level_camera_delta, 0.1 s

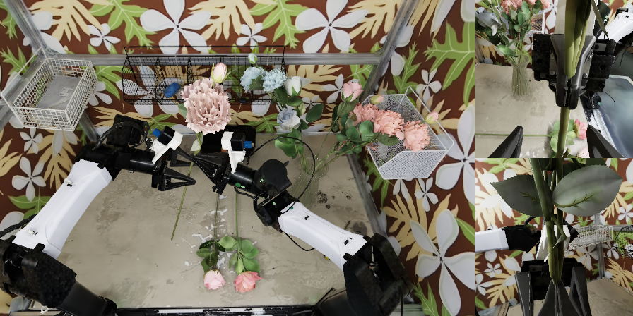R -98 496 390, -92 -29 25, 21 17 96, 2. L -113 548 389, 97 24 -8, -3 -17 -98, 63. Camera 899, 0 78 62, 100 0 0

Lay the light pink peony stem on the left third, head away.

R500500500500500500498 L501499497501501500501
